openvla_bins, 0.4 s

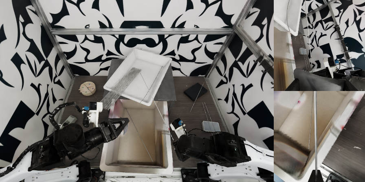R 169 233 628, -35 18 92, 86 -32 39, 2. L -53 118 532, 80 -34 49, 39 -34 -86, 61. Camera 903, 1 -61 -79

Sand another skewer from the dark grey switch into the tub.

119 145 112 129 112 117 0 128 128 128 128 128 128 160
